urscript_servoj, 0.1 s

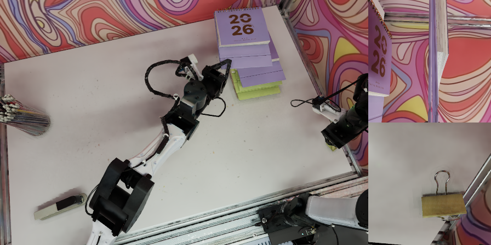R joints -37 91 63 -63 14 -58, 189 -499 83, -15 -18 -97, 36 -93 12, 66. L joints -48 141 103 37 4 -92, 465 -213 173, 62 -78 -2, 5 1 100, 6. Camera 142 4 790, 28 -7 -96, -25 -97 0
servoj([-0.6455, 1.5911, 1.1075, -1.0950, 0.2382, -1.0142]) # right
rq_move(83) # right
servoj([-0.8341, 2.4595, 1.7990, 0.6433, 0.0736, -1.5976]) # left
rq_move(240) # left

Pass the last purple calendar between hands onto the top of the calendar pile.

servoj([-0.6652, 1.5972, 1.0857, -1.0326, 0.3316, -1.0559]) # right
rq_move(82) # right
servoj([-0.8979, 2.5534, 1.9855, 0.4946, -0.0760, -1.6444]) # left
rq_move(255) # left
